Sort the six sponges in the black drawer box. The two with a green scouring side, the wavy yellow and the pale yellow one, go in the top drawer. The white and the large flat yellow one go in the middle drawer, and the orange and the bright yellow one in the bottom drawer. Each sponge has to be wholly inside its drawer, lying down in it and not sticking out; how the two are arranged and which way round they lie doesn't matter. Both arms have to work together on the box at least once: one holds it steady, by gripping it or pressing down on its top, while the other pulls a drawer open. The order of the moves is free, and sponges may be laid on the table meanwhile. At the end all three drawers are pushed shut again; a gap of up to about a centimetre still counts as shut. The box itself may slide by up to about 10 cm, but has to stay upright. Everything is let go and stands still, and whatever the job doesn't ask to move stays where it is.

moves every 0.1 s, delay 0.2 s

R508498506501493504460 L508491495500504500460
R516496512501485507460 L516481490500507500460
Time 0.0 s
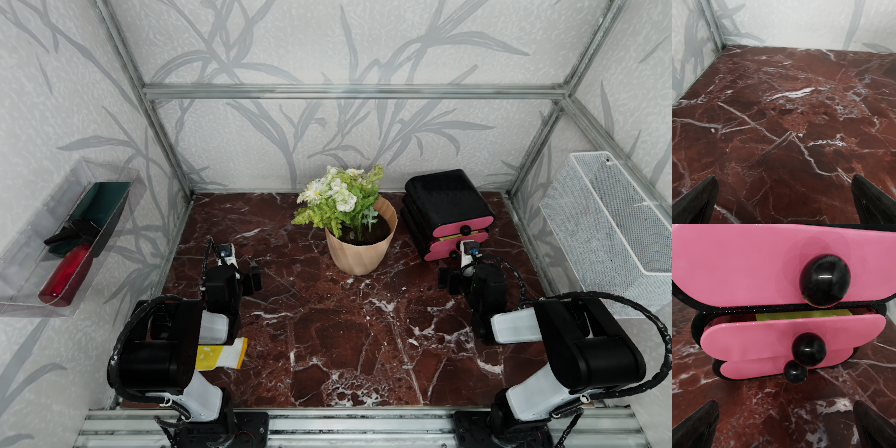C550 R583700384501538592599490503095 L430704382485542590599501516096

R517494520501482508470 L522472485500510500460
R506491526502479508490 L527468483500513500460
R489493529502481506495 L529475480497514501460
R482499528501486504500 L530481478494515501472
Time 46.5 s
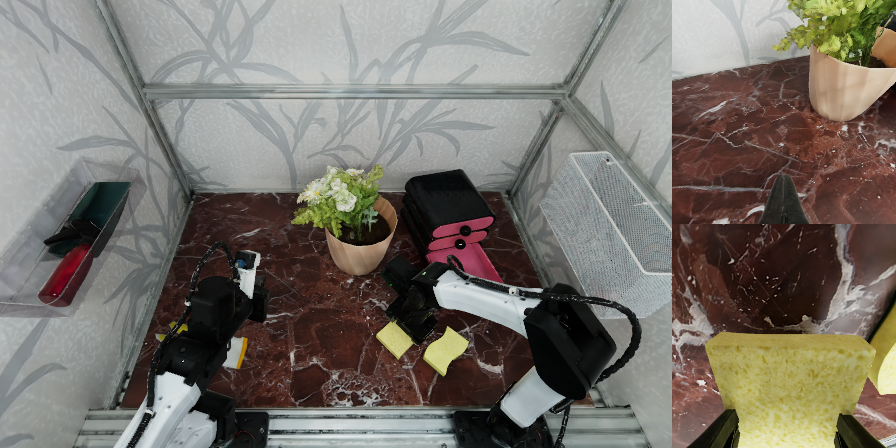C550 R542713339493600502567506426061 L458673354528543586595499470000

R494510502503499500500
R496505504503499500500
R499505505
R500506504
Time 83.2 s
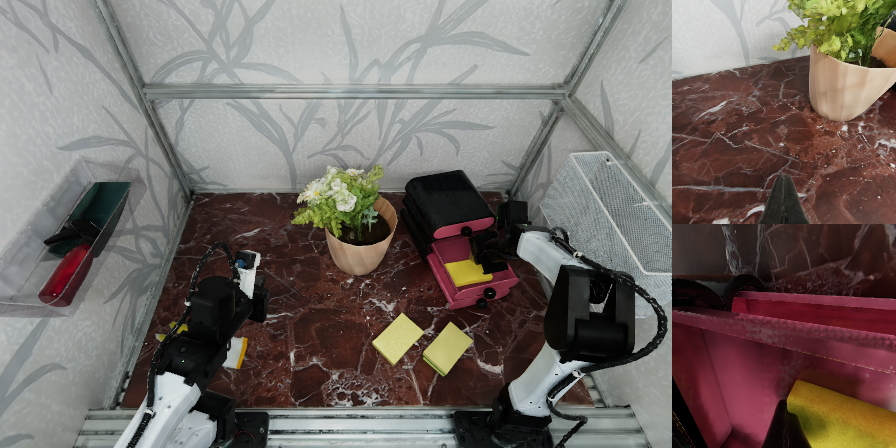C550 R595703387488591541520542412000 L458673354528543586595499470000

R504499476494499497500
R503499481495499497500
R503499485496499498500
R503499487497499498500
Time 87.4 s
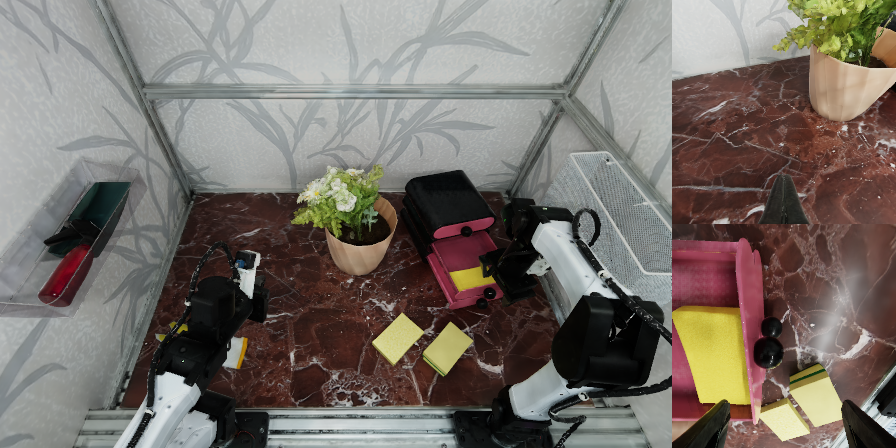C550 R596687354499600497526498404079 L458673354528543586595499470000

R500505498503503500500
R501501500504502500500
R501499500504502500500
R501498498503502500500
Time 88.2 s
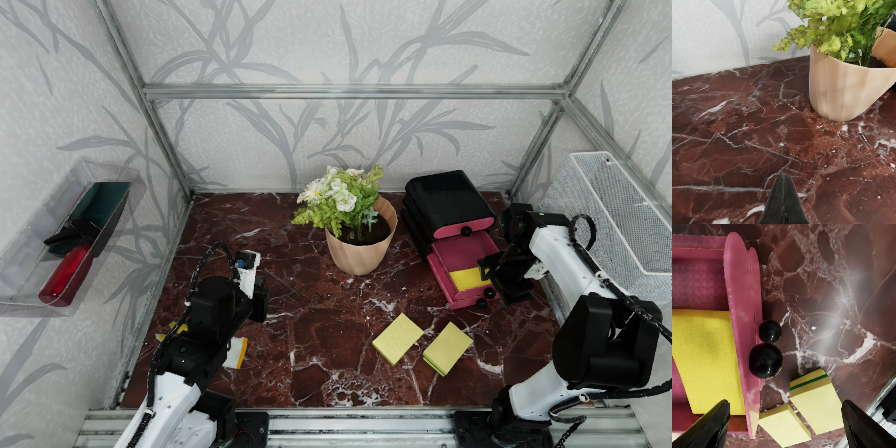C550 R596690353499600498526499403079 L458673354528543586595499470000

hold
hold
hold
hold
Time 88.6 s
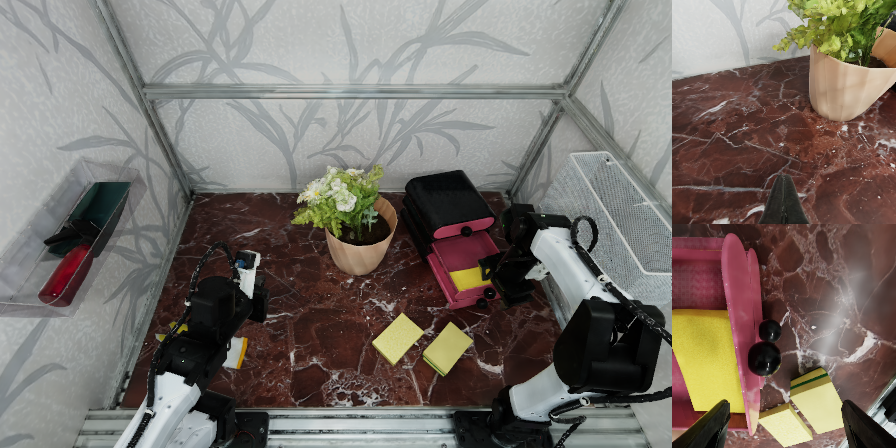C550 R596690353499600500525500403079 L458673354528543586595499470000

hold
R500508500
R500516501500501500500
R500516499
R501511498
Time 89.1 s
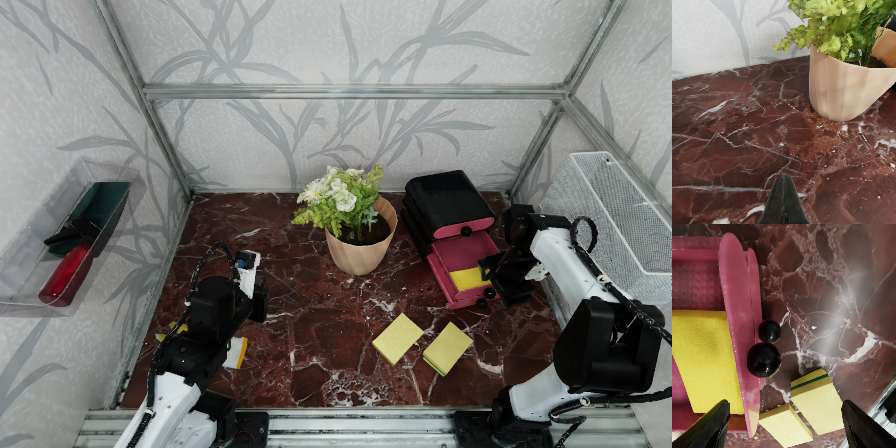C550 R595691353499600499524499403079 L458673354528543586595499470000

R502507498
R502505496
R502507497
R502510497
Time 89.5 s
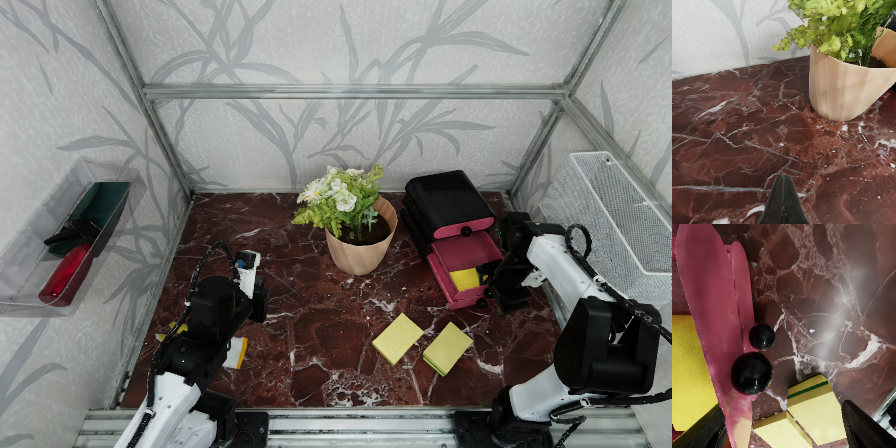C550 R595695351499600499524499403079 L458673354528543586595499470000

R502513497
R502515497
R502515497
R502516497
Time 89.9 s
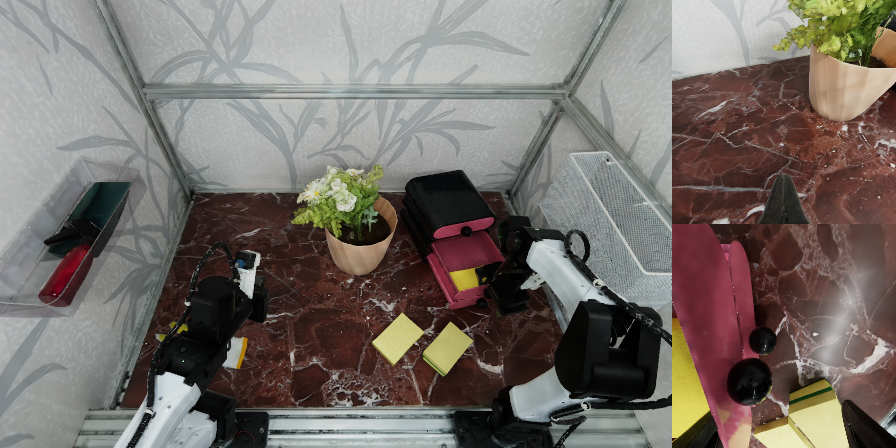C550 R595698351499600502524502403079 L458673354528543586595499470000

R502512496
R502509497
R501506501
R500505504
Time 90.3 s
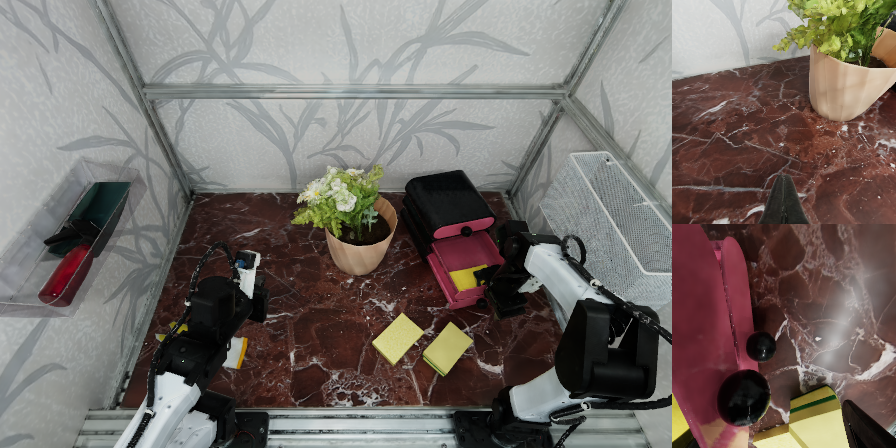C550 R595701351499600502524503403079 L458673354528543586595499470000

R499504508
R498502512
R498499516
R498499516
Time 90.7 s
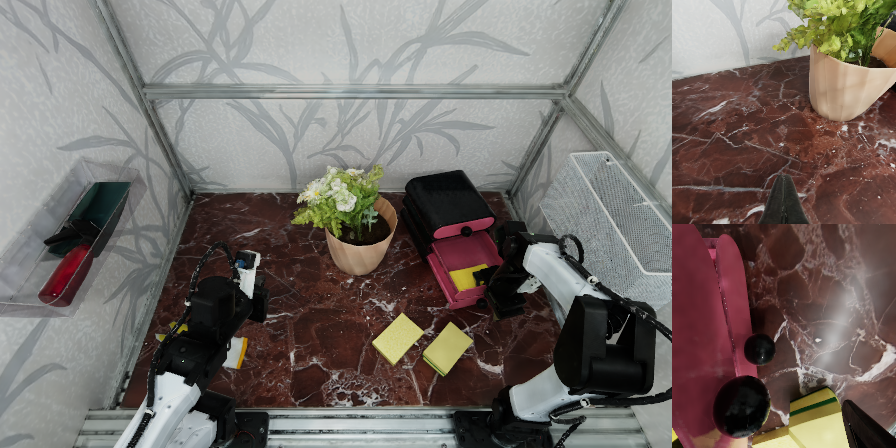C550 R595702352499600501523501403079 L458673354528543586595499470000

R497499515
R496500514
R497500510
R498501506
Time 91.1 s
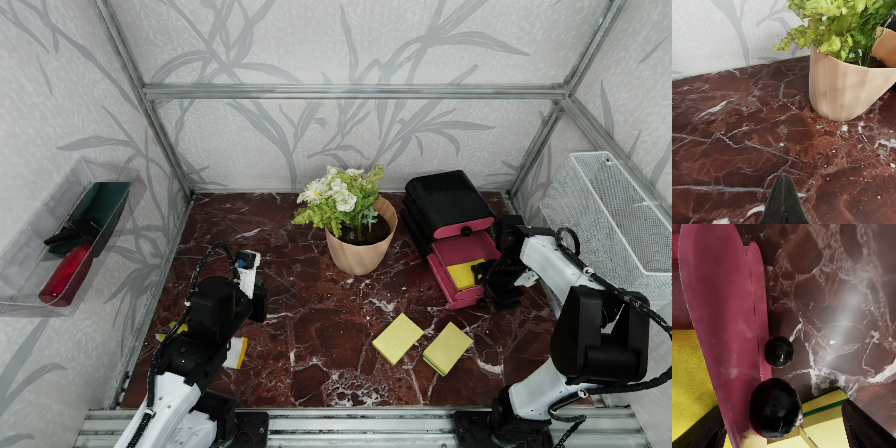C550 R595701356499600502523502403079 L458673354528543586595499470000

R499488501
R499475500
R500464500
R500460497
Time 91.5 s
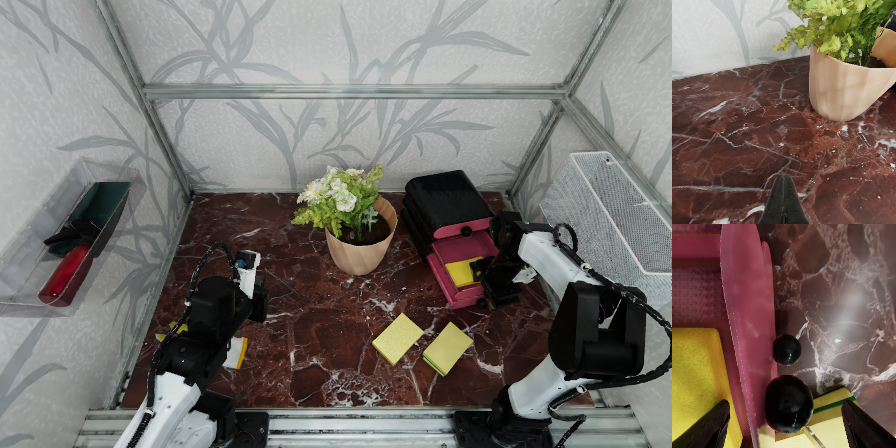C550 R595701358499600501523501403079 L458673354528543586595499470000

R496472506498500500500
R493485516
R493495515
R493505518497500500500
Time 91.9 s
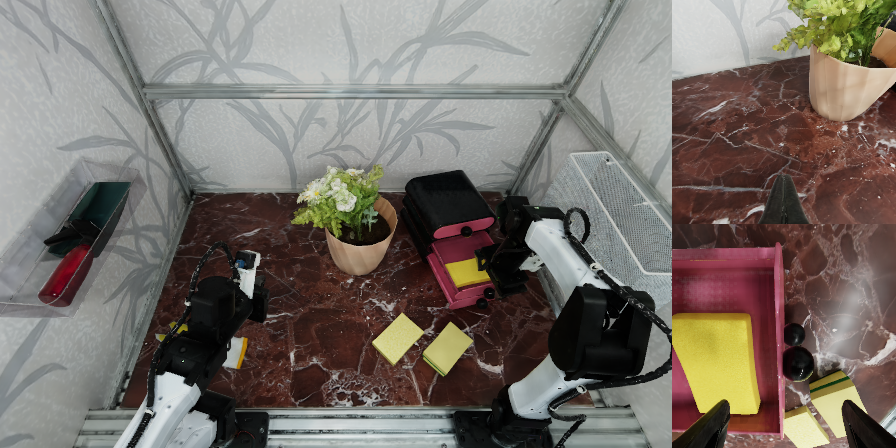C550 R595689361499600503522503403079 L458673354528543586595499470000

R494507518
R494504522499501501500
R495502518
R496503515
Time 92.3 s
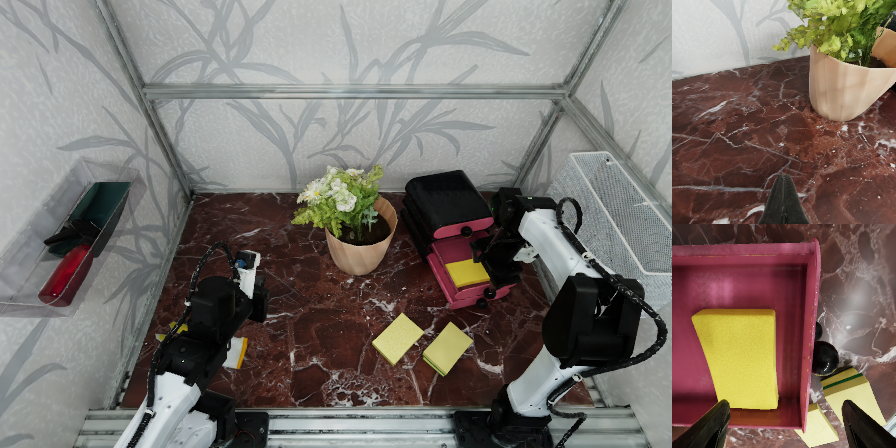C550 R593689366499600503522503403079 L458673354528543586595499470000

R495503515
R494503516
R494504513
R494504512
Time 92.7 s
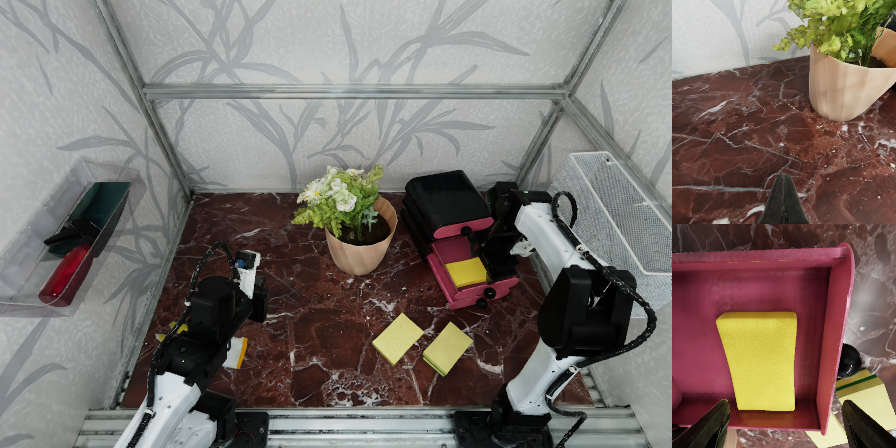C550 R592689371499600504521504402079 L458673354528543586595499470000

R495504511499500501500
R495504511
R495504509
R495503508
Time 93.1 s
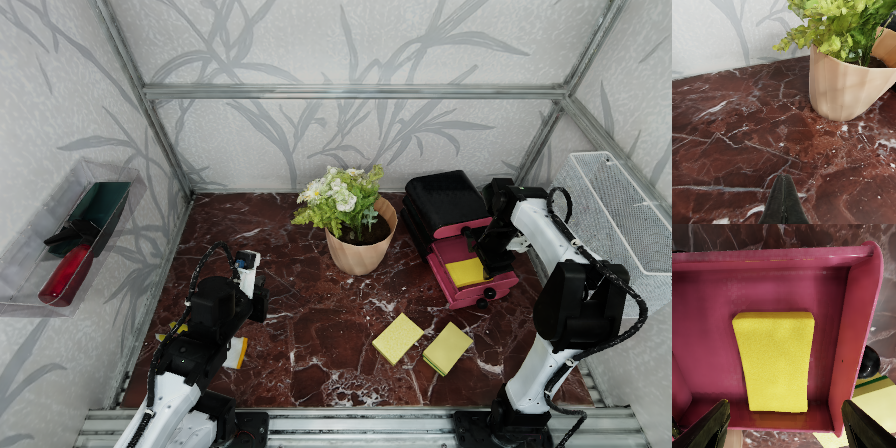C550 R592689374499600504521504402079 L458673354528543586595499470000

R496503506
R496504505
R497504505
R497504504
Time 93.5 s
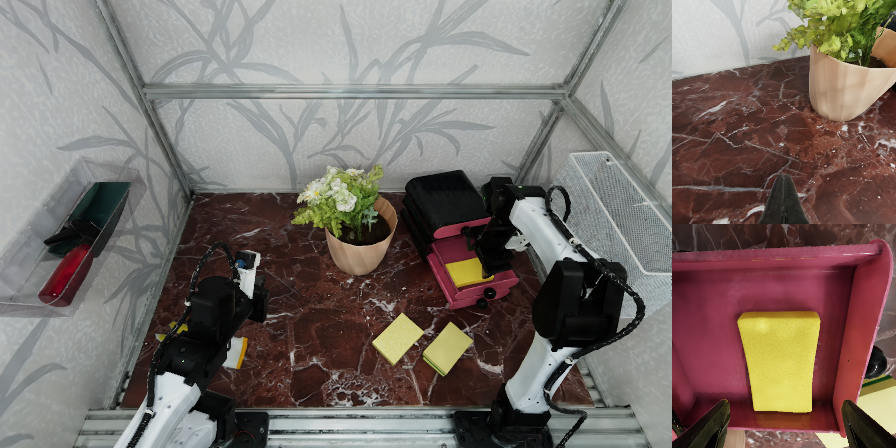C550 R591689375499600505521505402079 L458673354528543586595499470000

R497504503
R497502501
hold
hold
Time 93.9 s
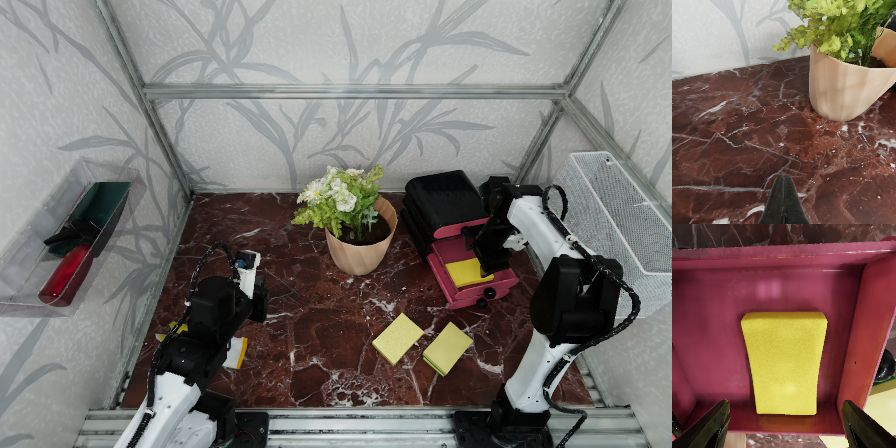C550 R591690376498600504521504402079 L458673354528543586595499470000

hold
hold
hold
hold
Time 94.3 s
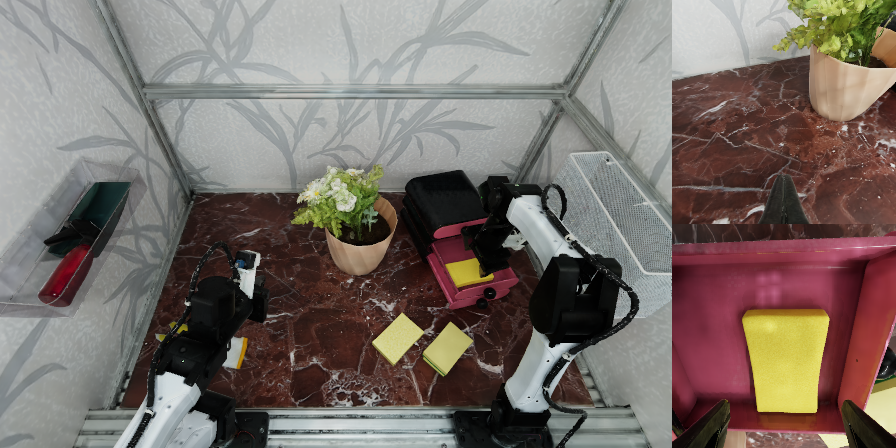C550 R590690376498600503521504402079 L458673354528543586595499470000

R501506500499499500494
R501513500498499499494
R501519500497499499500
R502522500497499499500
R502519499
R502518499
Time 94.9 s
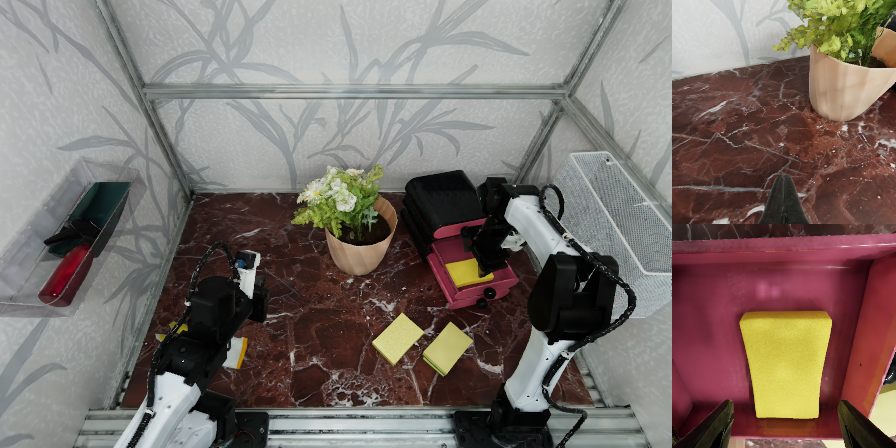C550 R590693376498600501521502402074 L458673354528543586595499470000

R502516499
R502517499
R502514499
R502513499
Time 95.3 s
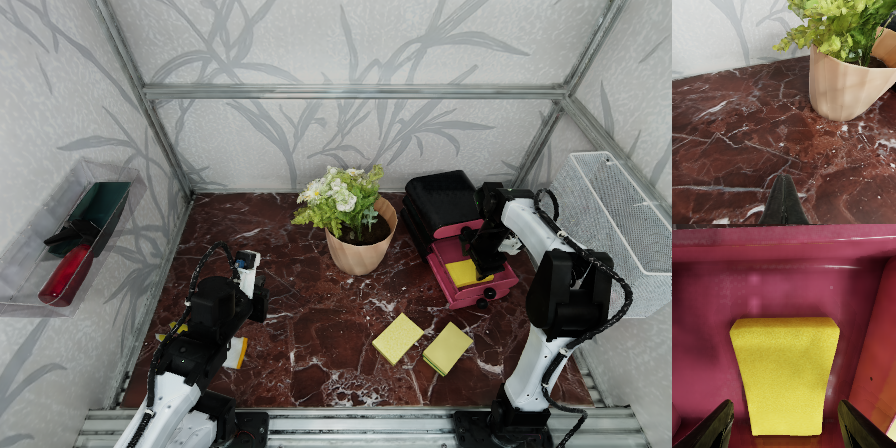C550 R590697376498600500521500402074 L458673354528543586595499470000

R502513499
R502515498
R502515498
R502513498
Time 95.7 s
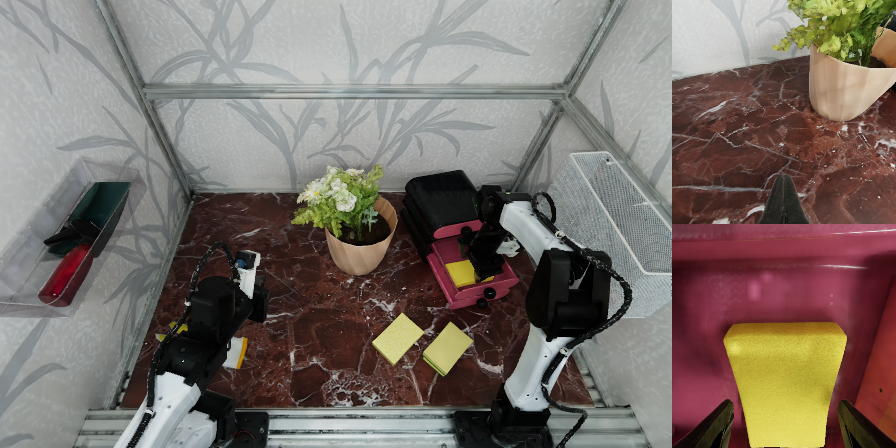C550 R590699376498600500521501402074 L458673354528543586595499470000

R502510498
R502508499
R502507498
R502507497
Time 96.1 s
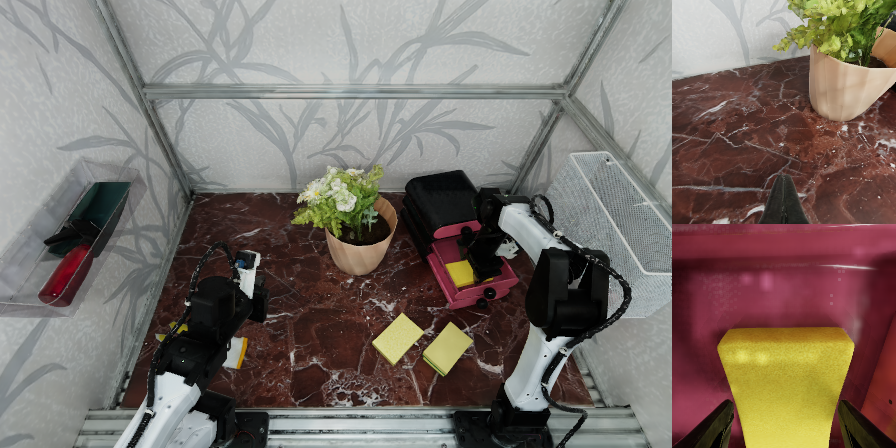C550 R590701376498600500521501402074 L458673354528543586595499470000

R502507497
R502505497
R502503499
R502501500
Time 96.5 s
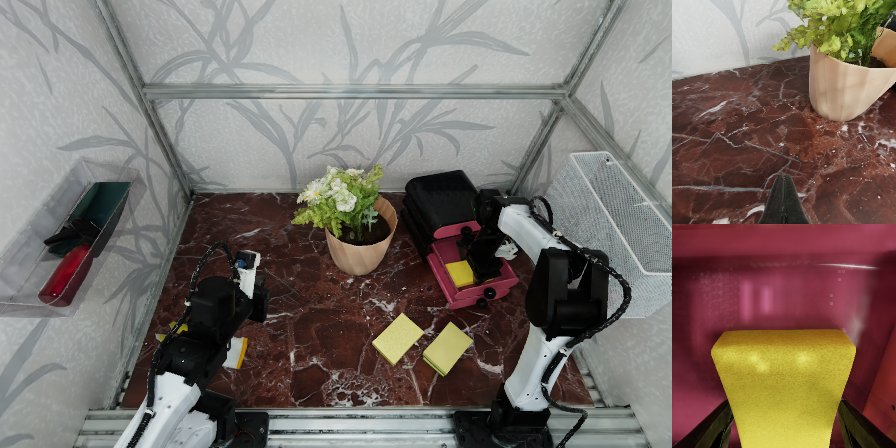C550 R590702376498600500521500402074 L458673354528543586595499470000

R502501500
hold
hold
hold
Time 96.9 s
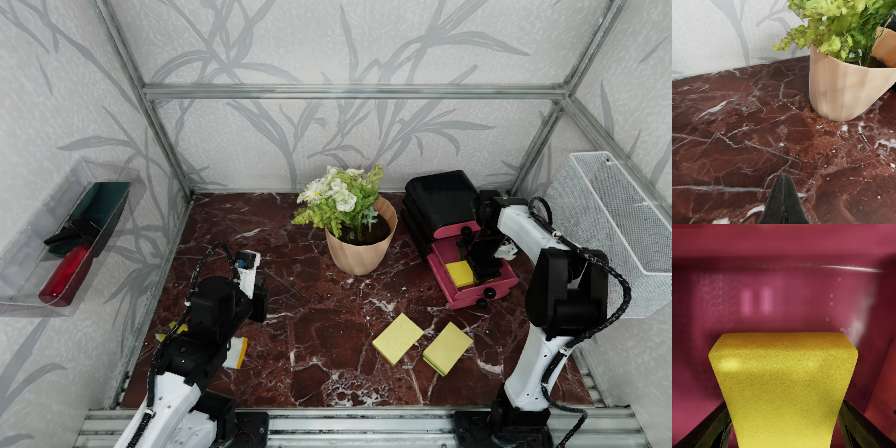C550 R590703376498600500522500402074 L458673354528543586595499470000

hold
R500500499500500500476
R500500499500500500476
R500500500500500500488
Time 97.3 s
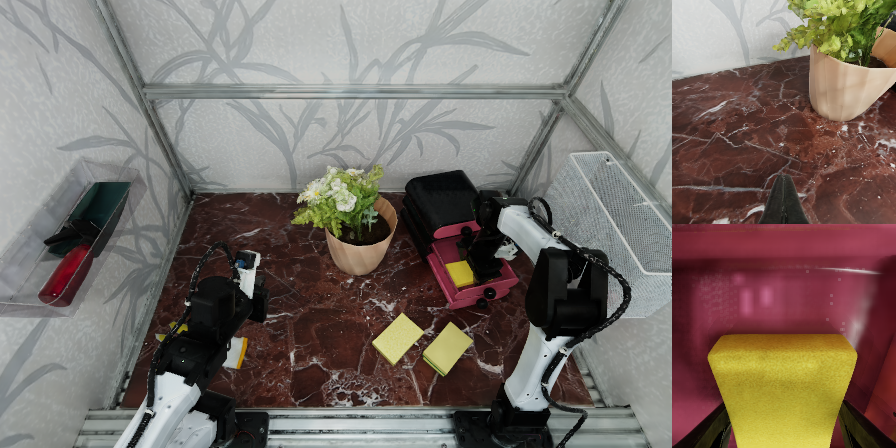C550 R591703376499600500522500403068 L458673354528543586595499470000

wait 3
R500487499
R501475497
R501459495
R502445495
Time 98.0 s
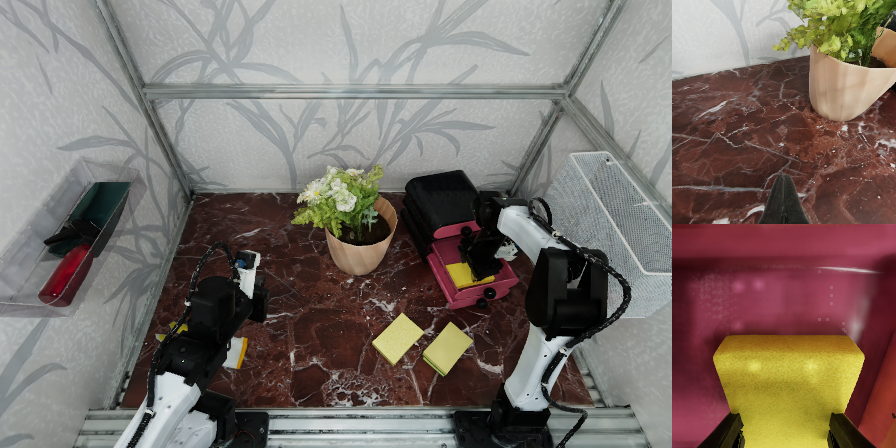C550 R591703375499600499522499403053 L458673354528543586595499470000

R505445479502496500500
R509449463501493500500
R513462449500490500500
R515476446499488500500
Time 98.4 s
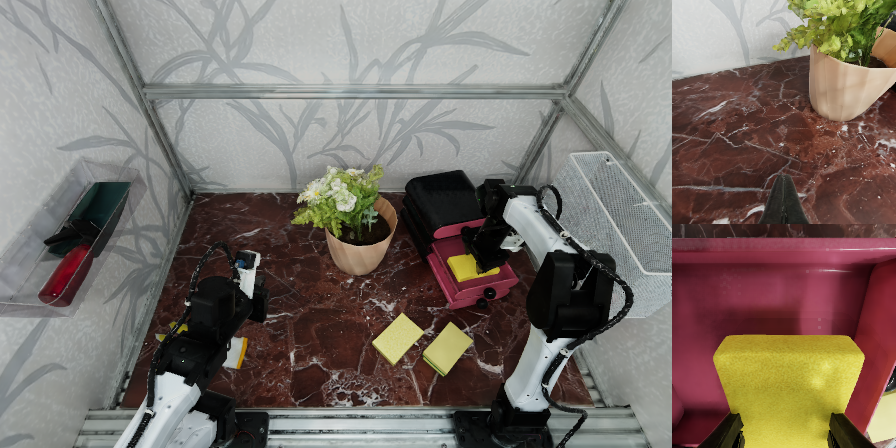C550 R591692374499600500525500403053 L458673354528543586595499470000

R515489446498487500500
R509494464499489500500
R509497468501489500500
R510500467502487500500
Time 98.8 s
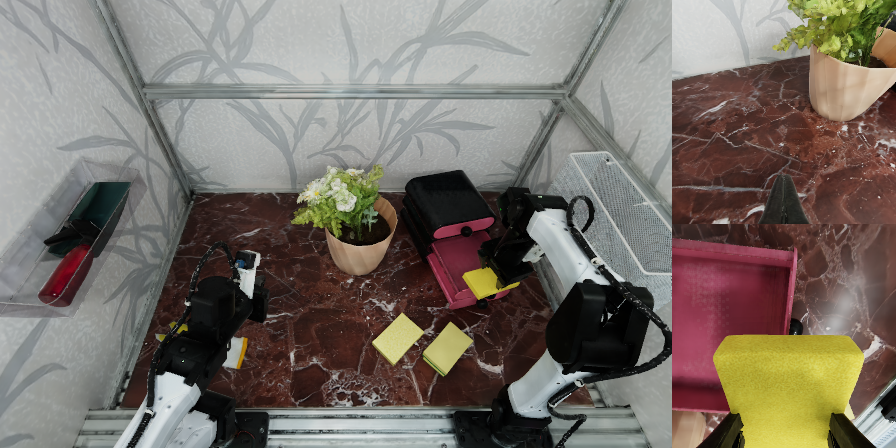C550 R595685359499600498534499406053 L458673354528543586595499470000

R513503459503486500500
R513509464504485500500
R511517471505484500500
R509524477505484500500
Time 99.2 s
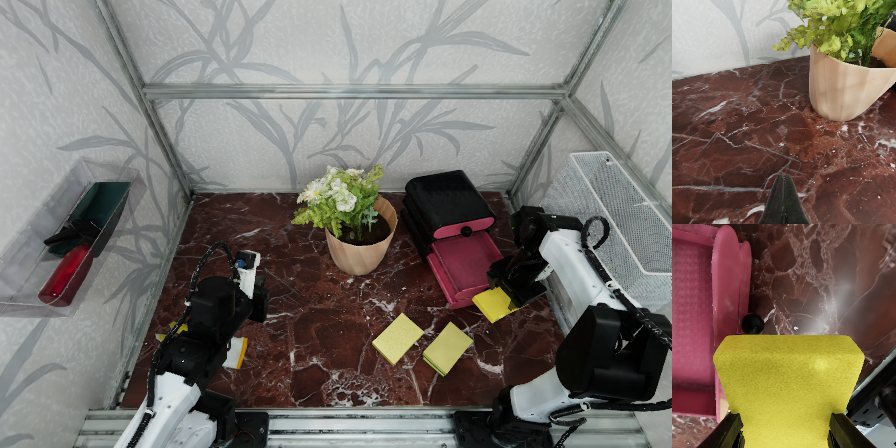C550 R598688346498600496544497410053 L458673354528543586595499470000

R509529481505484500500
R509529485506484499500
R509529488507485499500
R508531492507487499500
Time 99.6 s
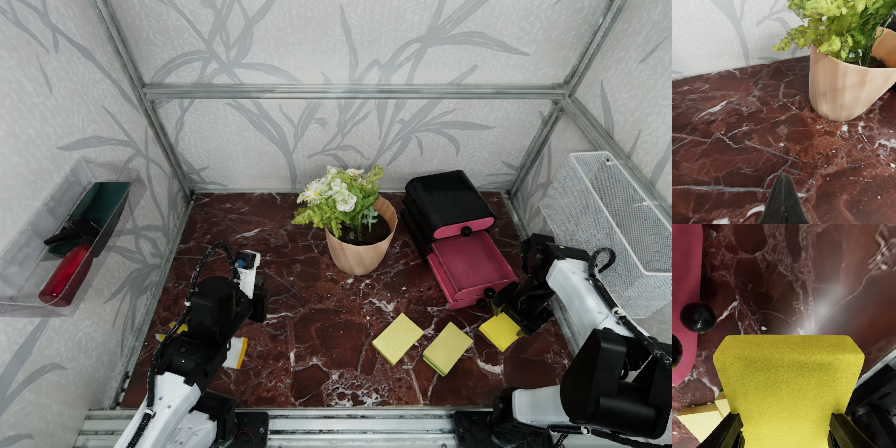C550 R601698335498600494556496417053 L458673354528543586595499470000

R507530497508489499500
R506525502508491499500
R505520508508494499500
R505516511508497498500
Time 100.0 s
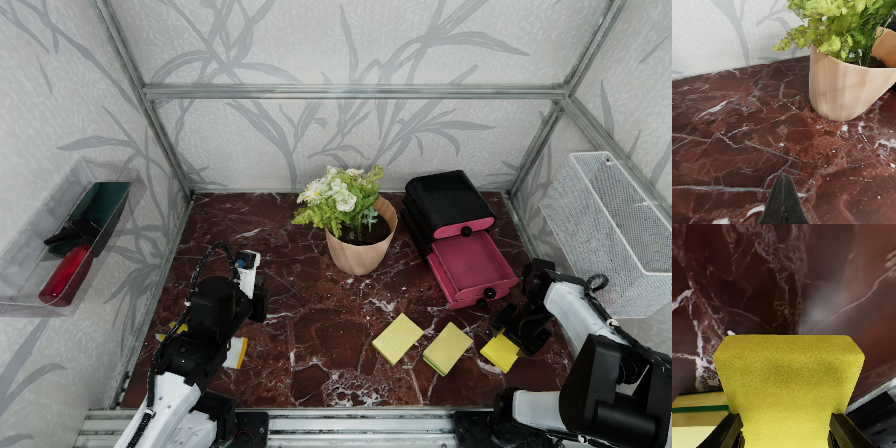C550 R602710328497600493565496424053 L458673354528543586595499470000

R504515511507498499500
R503514508505499499500
R502511507504500500500
R502509507504500500500
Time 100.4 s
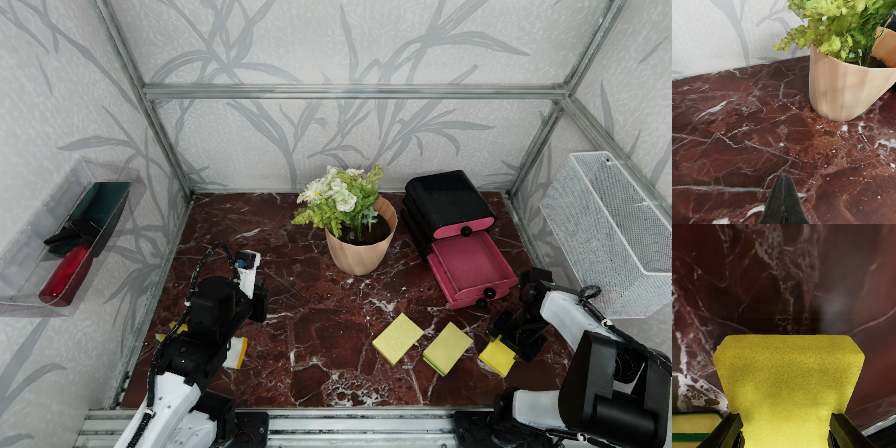C550 R603716329498600497569499427053 L458673354528543586595499470000

R501508507503500500500
R501508505503501500500
R501508504
R500506504
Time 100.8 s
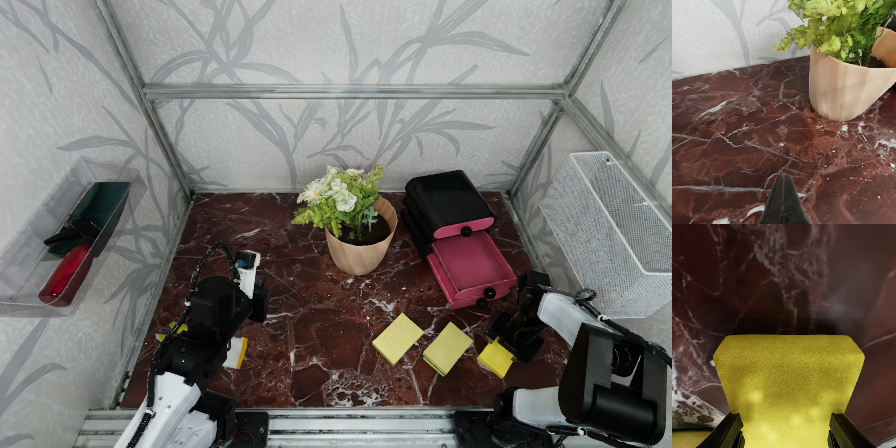C550 R603719329499600498569499428053 L458673354528543586595499470000

R501504504
R501501505
R500500504
R500499503
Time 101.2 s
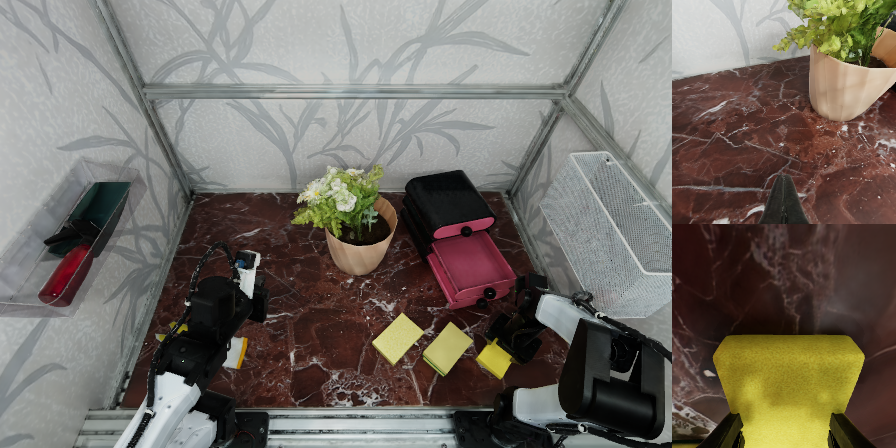C550 R603721329499600498569499428053 L458673354528543586595499470000

R500499502
hold
hold
hold
R500499501501500500528
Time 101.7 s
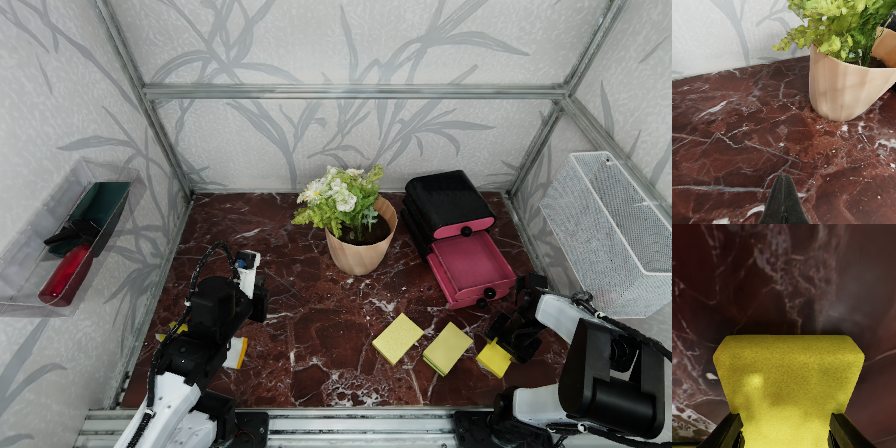C550 R604722330499600499569500428053 L458673354528543586595499470000

R499499501501500501528
R499499501501500501516
hold
hold
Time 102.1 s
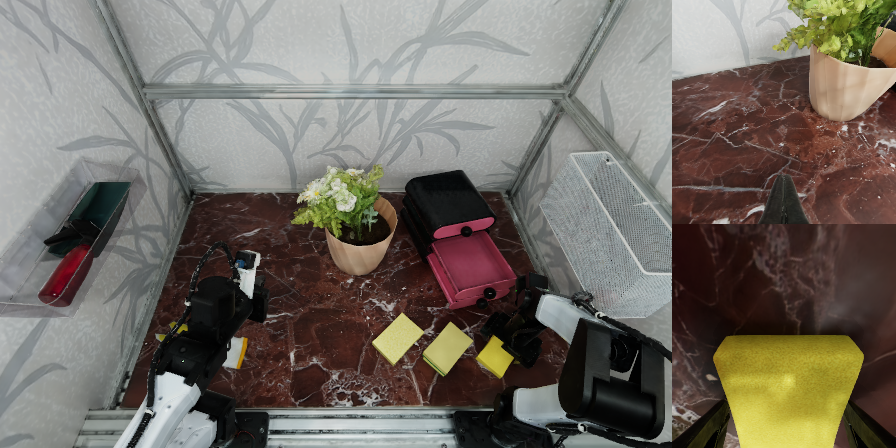C550 R604722330499600499569500427080 L458673354528543586595499470000

hold
R500482501
R500466500
R499454506503497499500
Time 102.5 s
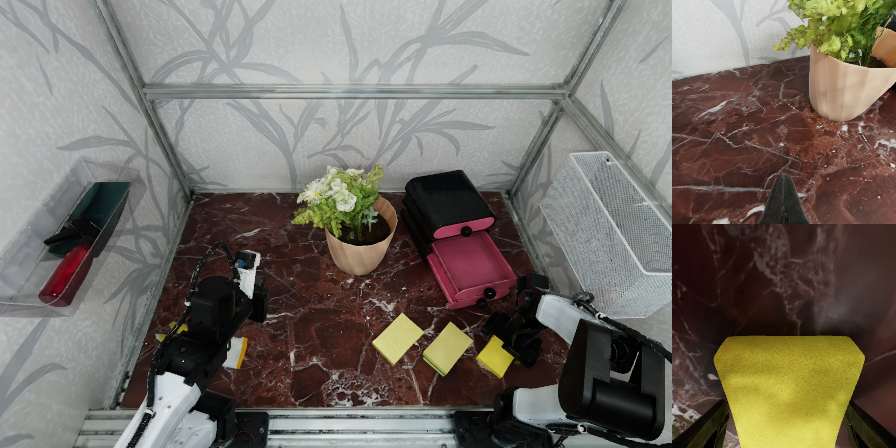C550 R604721330499600500569500427081 L458673354528543586595499470000

R498451512506494498500
R494459516508490497500
R491466519510485496500
R491469525513483495500
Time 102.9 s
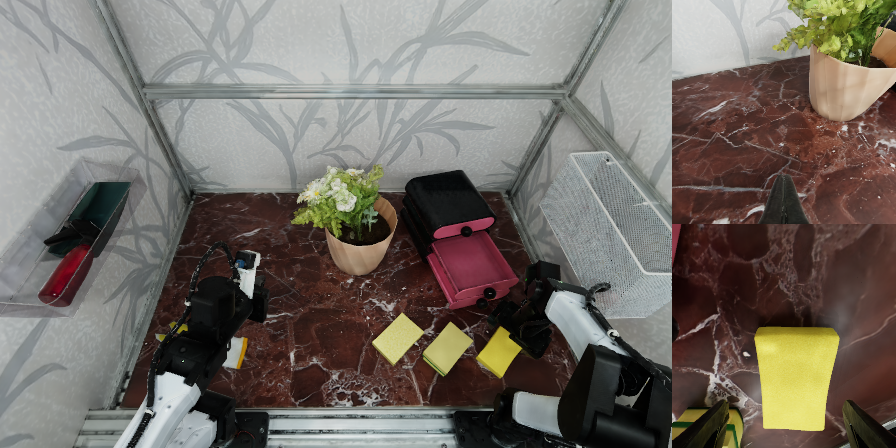C550 R604708334501600507570504428081 L458673354528543586595499470000

R493468530516482495500
R494467535518481494500
R494466537519481494500
R493464540521480494500
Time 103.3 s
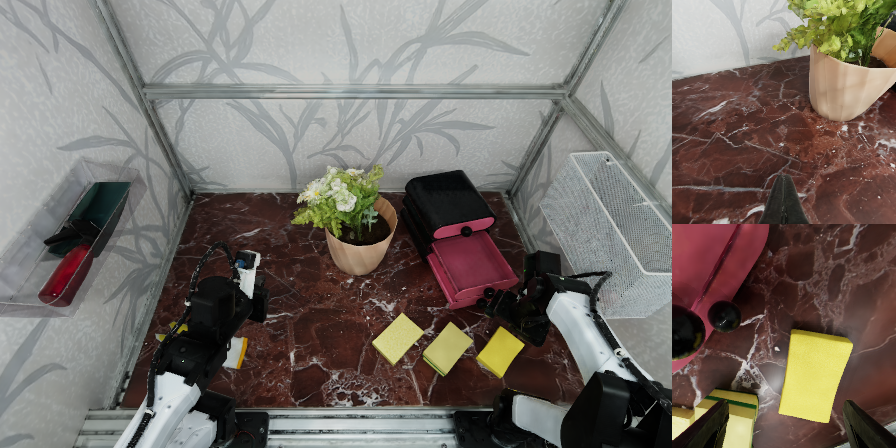C550 R602700339503598519580509441081 L458673354528543586595499470000

R493462542522480494500
R493462544523480493500
R492462546524480493500
R492464548524480493500
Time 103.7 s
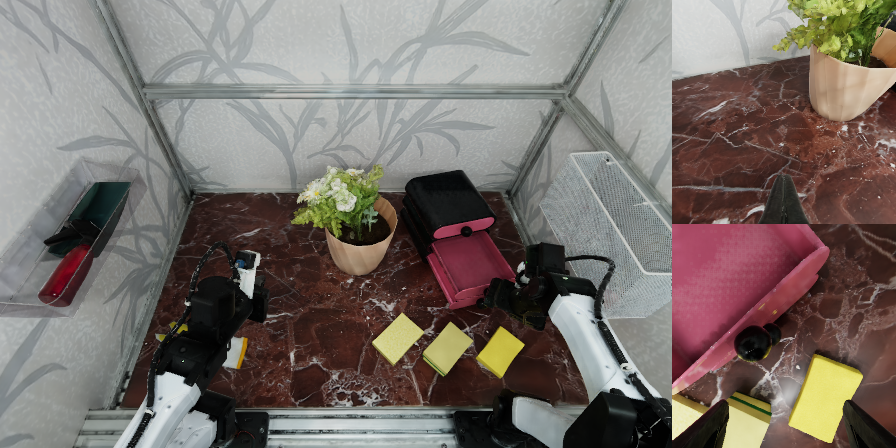C550 R600692347503593536589513457081 L458673354528543586595499470000

R491464549525479493500
R491466551526479493500
R490468552526479493500
R489473553526479493500
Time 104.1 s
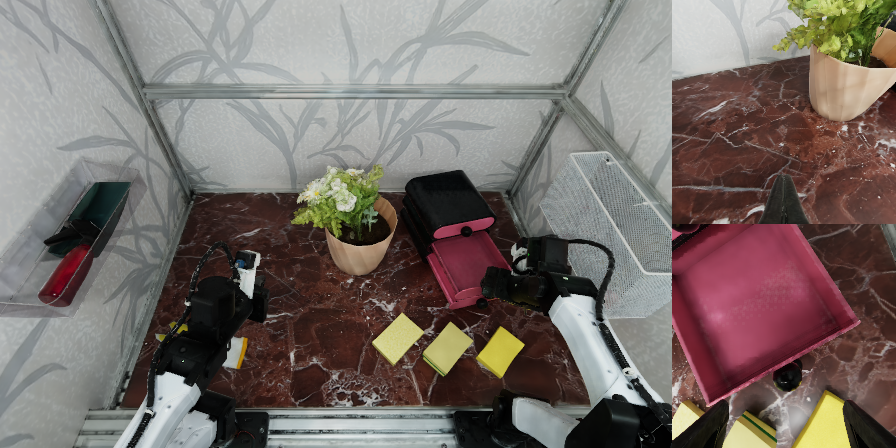C550 R598687356501587550595514473081 L458673354528543586595499470000

R489480552525479493500
R488487549524480493500
R489490544522481494500
R490488539520484495500
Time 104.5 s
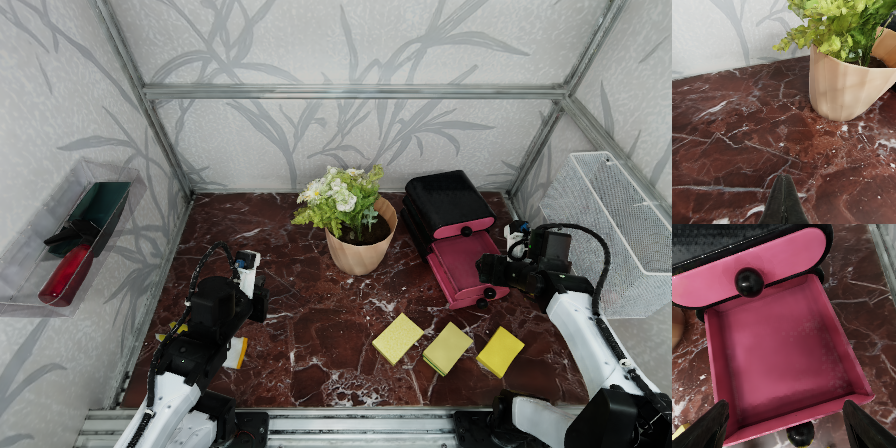C550 R596681369494573568599512497081 L458673354528543586595499470000

R492486530516488496500
R493486526515490496500
R494489523513491497500
R494494522511492497500
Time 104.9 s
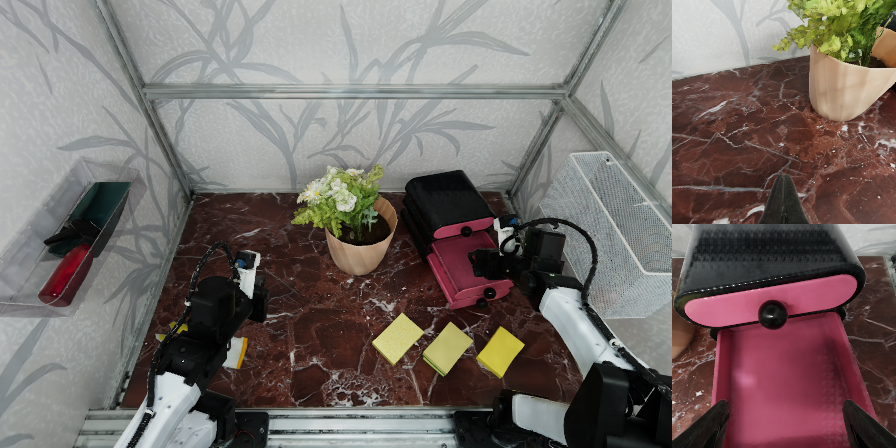C550 R593681377487564576599508511081 L458673354528543586595499470000

R495496520510493498500
R496495519510493498500
R496494518510493498500
R496493518510493498500
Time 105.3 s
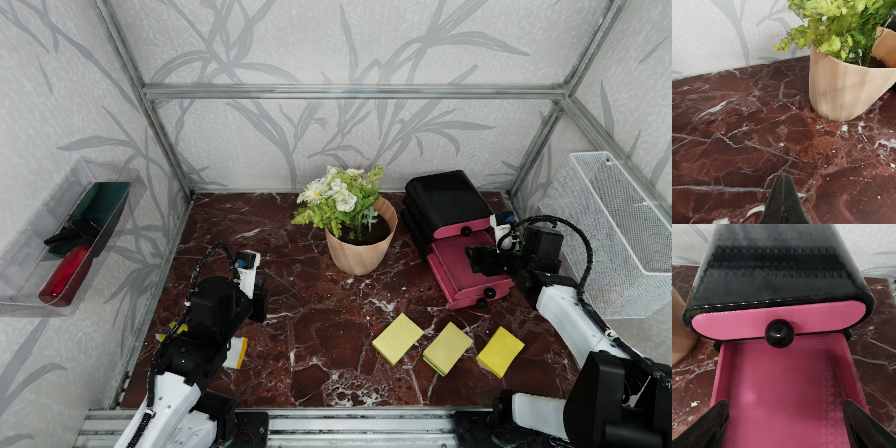C550 R592681381483559579598505518081 L458673354528543586595499470000

R497494515508495498500
R497494512507496499500
R498495509505497499500
R499496508504498499500
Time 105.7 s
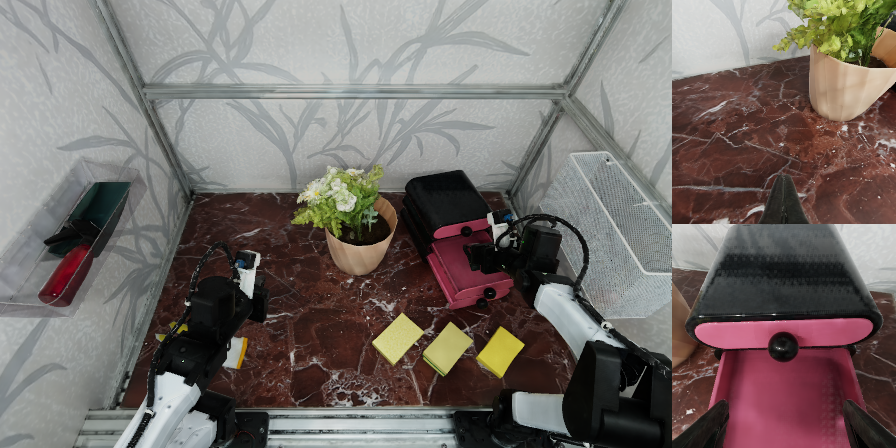C550 R591680384480555581597502522081 L458673354528543586595499470000

R499497507504498499500
R499497507504498499500
R499497506503499500500
R499498504
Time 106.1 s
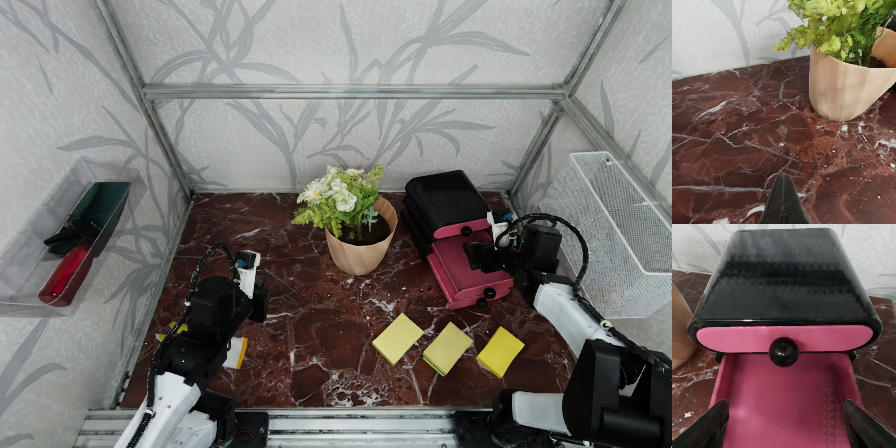C550 R591680385479553582597501524081 L458673354528543586595499470000

R500498502
hold
hold
hold
